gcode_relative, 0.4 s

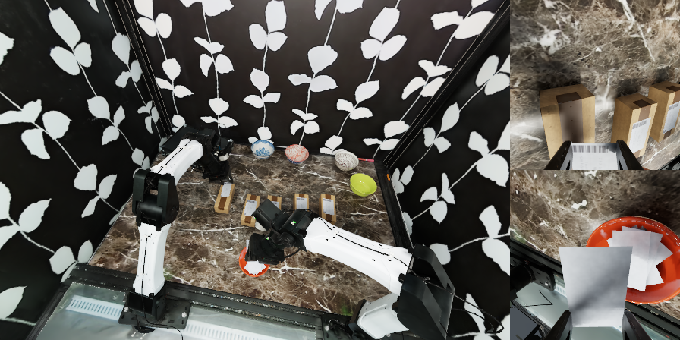R 149 17 117, -15 46 -88, 4 -88 -47, 40. L 452 153 94, 3 -45 -89, -6 -89 45, 40. Camera -61 19 797, 64 2 -77, 7 -100 3

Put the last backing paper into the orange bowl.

T1 G91 G1 X-2.6 Y1.0 Z-6.7 A-9.6 B-0.3 C0.2 S27.5
T2 G91 G1 X2.2 Y2.4 Z-9.3 A9.4 B-0.3 C-0.7 S27.8
